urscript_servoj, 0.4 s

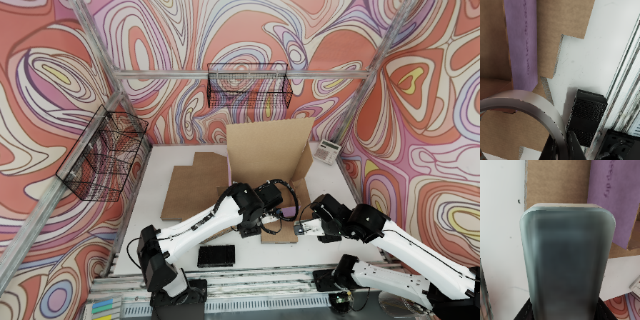R joints 44 53 55 -74 14 -52, 154 -211 178, 37 4 -93, 93 7 37, 48. L joints -62 92 91 -83 -8 20, 162 49 207, 17 -2 -99, -98 -14 -16, 10. Camera -104 102 887, 64 -6 -77, -7 -100 1
servoj([0.7729, 0.9272, 0.9520, -1.2931, 0.2435, -0.9136]) # right
rq_move(120) # right
servoj([-1.0830, 1.6085, 1.5943, -1.4524, -0.1412, 0.3563]) # left
rq_move(228) # left

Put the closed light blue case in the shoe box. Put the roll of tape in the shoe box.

servoj([0.7729, 0.9272, 0.9524, -1.2930, 0.2451, -0.9136]) # right
rq_move(240) # right
servoj([-0.8859, 1.8896, 1.8939, -1.4126, -0.1101, 0.5952]) # left
rq_move(255) # left
